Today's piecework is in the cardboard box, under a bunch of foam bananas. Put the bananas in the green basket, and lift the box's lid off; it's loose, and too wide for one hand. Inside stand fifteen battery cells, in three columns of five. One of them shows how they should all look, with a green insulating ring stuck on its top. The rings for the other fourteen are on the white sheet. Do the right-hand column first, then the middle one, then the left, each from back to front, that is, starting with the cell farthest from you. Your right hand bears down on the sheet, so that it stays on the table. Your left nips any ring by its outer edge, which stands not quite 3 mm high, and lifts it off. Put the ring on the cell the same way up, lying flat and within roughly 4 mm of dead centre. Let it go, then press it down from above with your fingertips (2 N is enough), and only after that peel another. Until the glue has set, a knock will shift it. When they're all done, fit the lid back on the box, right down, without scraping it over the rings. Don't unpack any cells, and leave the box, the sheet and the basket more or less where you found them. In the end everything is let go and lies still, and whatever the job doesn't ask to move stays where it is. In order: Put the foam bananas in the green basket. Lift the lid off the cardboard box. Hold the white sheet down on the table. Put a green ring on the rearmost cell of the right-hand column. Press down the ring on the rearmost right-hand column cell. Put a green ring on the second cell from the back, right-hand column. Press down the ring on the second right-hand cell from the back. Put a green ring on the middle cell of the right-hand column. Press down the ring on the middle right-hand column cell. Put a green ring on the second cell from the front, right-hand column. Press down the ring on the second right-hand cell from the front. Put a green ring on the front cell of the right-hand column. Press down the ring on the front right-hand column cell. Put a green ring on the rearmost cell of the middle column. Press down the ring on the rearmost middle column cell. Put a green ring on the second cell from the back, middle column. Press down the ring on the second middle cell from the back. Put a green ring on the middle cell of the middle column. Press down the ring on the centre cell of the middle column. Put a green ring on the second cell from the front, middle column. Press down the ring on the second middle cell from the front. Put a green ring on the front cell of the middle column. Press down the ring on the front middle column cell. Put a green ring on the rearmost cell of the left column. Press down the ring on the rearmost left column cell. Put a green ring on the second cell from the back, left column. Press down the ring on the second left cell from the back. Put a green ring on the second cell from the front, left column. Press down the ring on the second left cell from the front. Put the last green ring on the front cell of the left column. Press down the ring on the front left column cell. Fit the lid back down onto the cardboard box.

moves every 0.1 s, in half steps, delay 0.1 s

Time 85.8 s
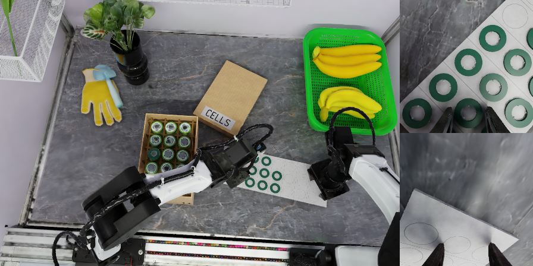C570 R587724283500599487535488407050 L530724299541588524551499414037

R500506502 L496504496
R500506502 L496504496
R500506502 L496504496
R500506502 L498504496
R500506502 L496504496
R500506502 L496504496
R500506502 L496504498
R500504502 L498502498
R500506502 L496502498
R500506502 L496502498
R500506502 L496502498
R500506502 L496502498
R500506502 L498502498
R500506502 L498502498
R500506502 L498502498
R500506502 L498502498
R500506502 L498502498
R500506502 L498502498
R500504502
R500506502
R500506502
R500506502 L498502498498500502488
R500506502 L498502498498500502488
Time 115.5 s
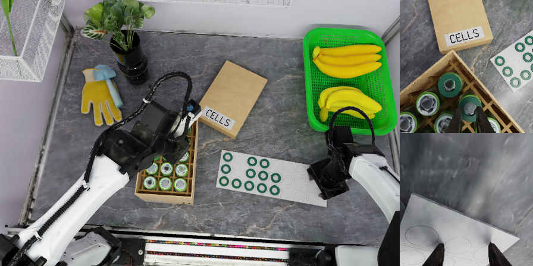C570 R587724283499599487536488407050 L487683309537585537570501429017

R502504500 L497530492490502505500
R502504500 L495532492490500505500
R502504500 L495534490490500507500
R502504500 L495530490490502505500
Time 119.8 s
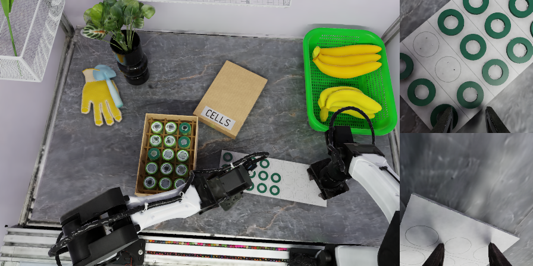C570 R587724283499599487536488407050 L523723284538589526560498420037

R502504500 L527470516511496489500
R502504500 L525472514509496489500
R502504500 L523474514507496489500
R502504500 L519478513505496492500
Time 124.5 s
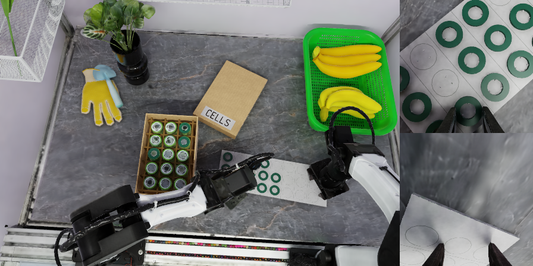C570 R587724283499599487536488407050 L526724286538588529562500421029

R502504500 L498504498
R502504500 L503488514504496496506
R502504500 L508472527505492492500
R502504500 L509456533509492487500
R502504500 L511440535511492483500
R502504500 L492430523504496498500
R502504500 L473420510497500512500
R502506500 L457376511499500514500
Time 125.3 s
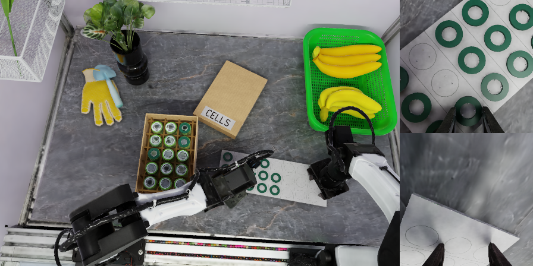C570 R587724283499599487536488407050 L526723286537589526561498421029

R502506498 L443344512503500512500
R502506498 L433322519508498499500
R502506500 L428318526513496491500
R502506498 L416328530517496487500
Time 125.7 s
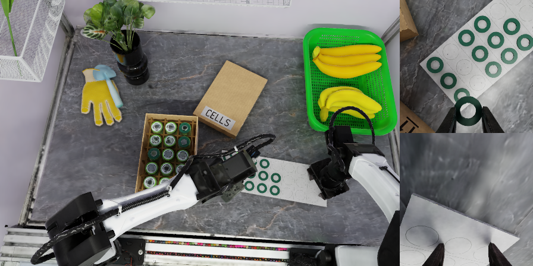C570 R587724283499599487536488407050 L517699289533591526562500422029

R502506500 L414338531519496485500
R502506498 L410368533521496480500
R502504500 L408394535522496478500
R502506498 L408436533521496482500
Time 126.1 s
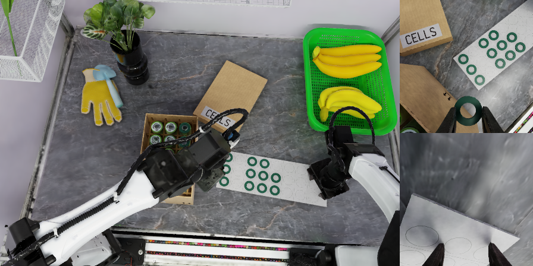C570 R587724283499599487536488407050 L503680294539586533566499425029

R502504500 L410474529517496487500
R502506500 L431506521510498495500
R502504498 L449516518506498498500
R502504498 L475510516506500498500
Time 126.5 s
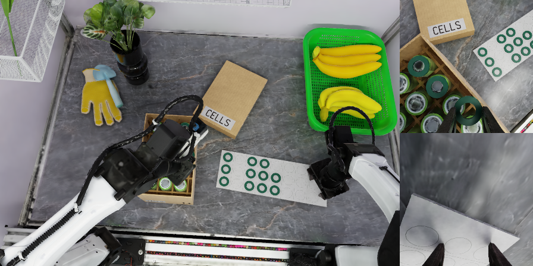C570 R587724283499599487536488407050 L490681296538586535569499428029

R502504500 L485504517506498498500
R502504500 L495490516510500495500
R502504498 L499482516512500495500
R502504500 L501484516512500495500
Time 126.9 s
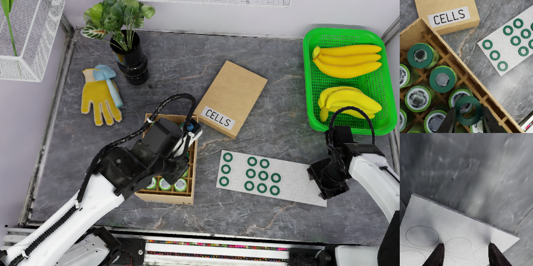C570 R587724283499599487536488407050 L487684297536587532569498428029

R502504498 L501484516512498495500
R502504500 L501482516512498495500
R502504498 L501482516512498495500
R502504498 L501484514512498495500
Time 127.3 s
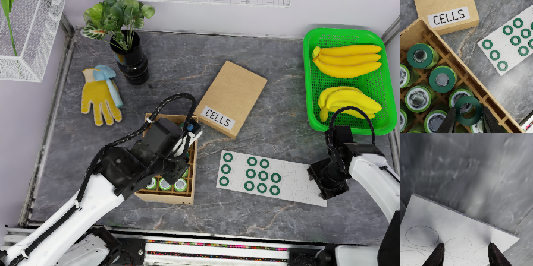C570 R587724283499599487536488407050 L487684297537587532569498427029

R502504498 L501484514512498495500
R502504498 L501486510510498495500
R502506498 L501486508508498497500
R502504498 L500492504
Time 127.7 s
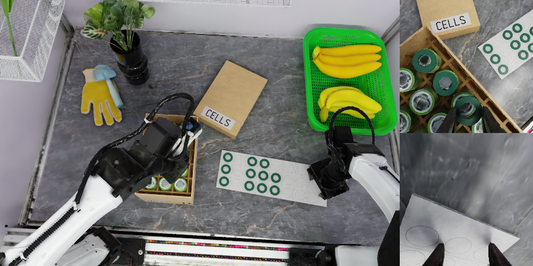C570 R587724283499599487536488407050 L487683298539585535569499427029

R502504498
R502504500
R502504498
R502504498
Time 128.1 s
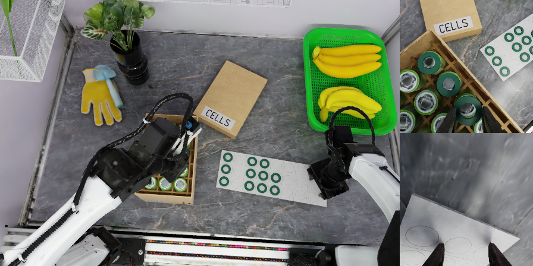C570 R587724283499599487536488407050 L487682299538585537569500428029

R502504498 L500508498496500500500
R502504498 L498516498494500502500
R502504498 L498516498494500502500
R502504500 L498522498494500504500
R502504498 L498526498492500505500
R502504498 L496530498490500507500
R502504498 L498526500492500507500
R502504498 L498524500492500505500
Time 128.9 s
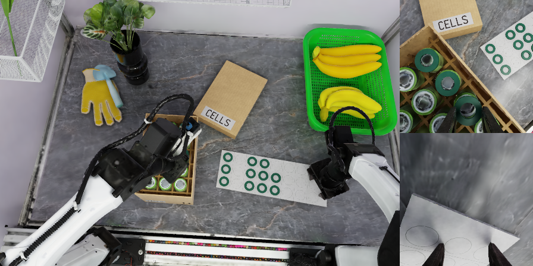C570 R587724283499599487536488407050 L487684299537586536569500428029

R502504498 L498524498492500505500
R502504498 L496526498492500505500
R502504498 L498524498492500505500
R502504498 L498520500494500504500
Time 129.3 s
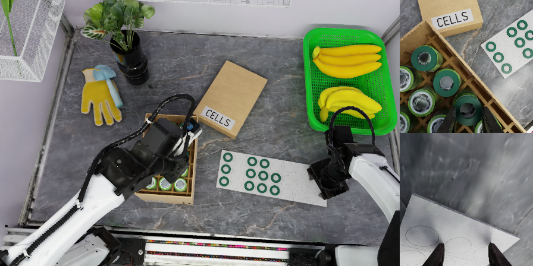C570 R587724283499599487536488407050 L486686298536587535569500428029

R502506498 L498516500494500504500
R502504498 L498514500494500502500
R502504498 L498514500
R502504498 L498514500
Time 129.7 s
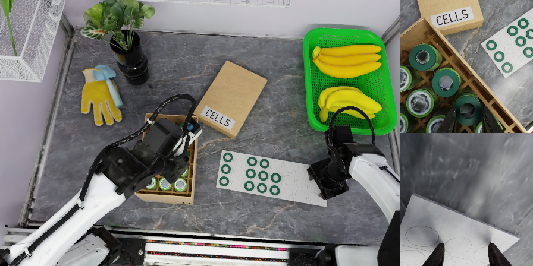C570 R587724283499599487536488407050 L486686298535587534570500428029

R502506498 L500512500
R502504500 L500508498
R502504498 L502504496
R502504498
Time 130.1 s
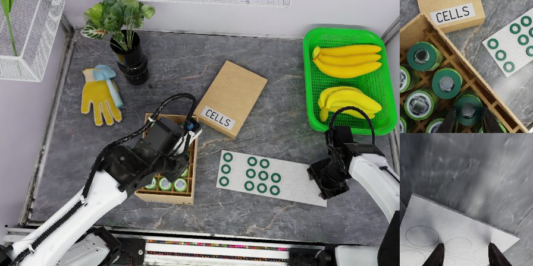C570 R587724283499599487536488407050 L486688299534588533570499428029

R502504498
R502504498
R502504498
R502504498
R502504498
R502504498
R502504498
R502504498
R502504498
R502504498
R502504498
R502504498 L498502498500498502514
R502504498 L498502498500498502508
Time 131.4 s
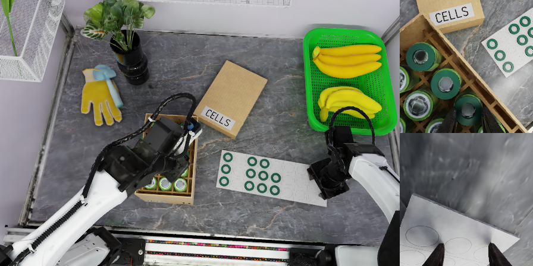C570 R587724283499599487536488407050 L486688299535588533570499428031

R502504498
R502506498
R502504498
R502504498
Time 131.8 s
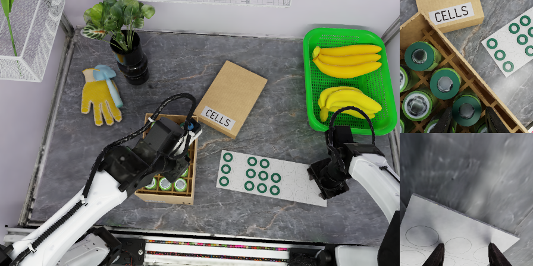C570 R587724283499599487536488407050 L486688298535588532570499428037

R502506498
R502504498 L498468502510500493500
R502504498 L498436502517500487500
R502504498 L500434502517500485500
R502504498 L502440506517500487500
R502504498 L507458512513500491479
R502504498 L509468513510500493479
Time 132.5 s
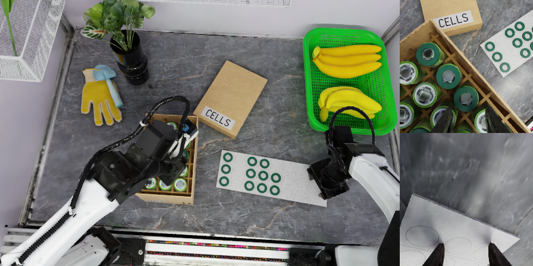C570 R587724283499599487536488407050 L485683297538585536570499428027

R502504498 L509468513510500493489
R502504498 L509468513509500491500
R502506498 L511468515509500491500
R502504498 L509470513510500493500
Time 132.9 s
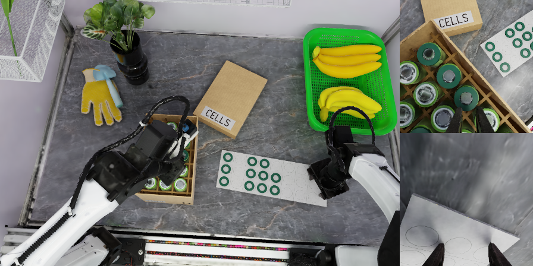C570 R587724283499599487536488407050 L485683297538585536570500428017

R502504498 L507490512504500498500
R502504498 L505512508498500502500
R502504498 L502530504494500504500
R502504498 L502542504491500509500
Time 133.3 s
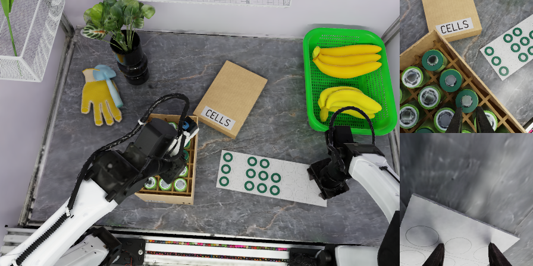C570 R587724283499599487536488407050 L486681298539584538570500428017

R502504498 L500542502491500509500
R500504498 L500542500491500509500
R502504498 L498534498492500507500
R502504498 L498532498492500507500
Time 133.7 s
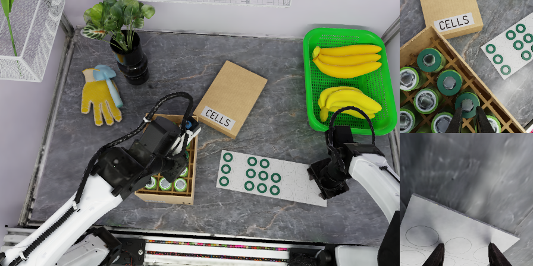C570 R587724283499599487536488407050 L486684299537586536570500428017

R502504498 L498536496492500507500
R502504498 L496538496490500507500
R502504498 L496534496492500507500
R502504498 L496532494492500505500
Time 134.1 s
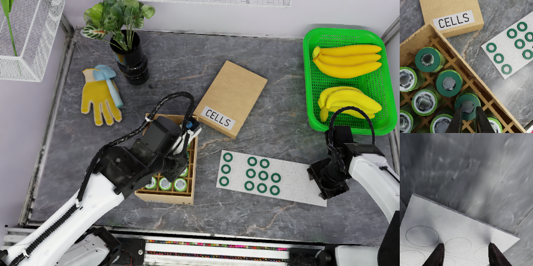C570 R587724283499599487536488407050 L486685299536587535570500428017

R502504498 L496530494492500505500
R502504498 L496530496494500504500
R502506498 L496528496494500504500
R502504498 L496528496494500504500
R502504498 L496524496494500504500
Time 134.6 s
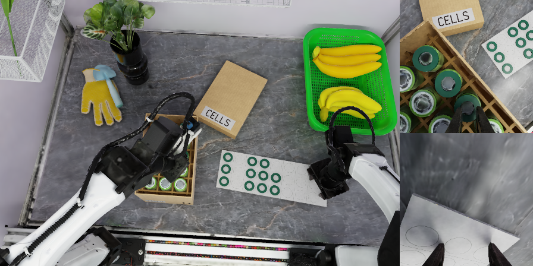C570 R587724283499599487536488407050 L486686299535587534570499428017

R502504498 L498514498
R502504498 L498510496
R502504498 L498510496
R502504498 L498510496
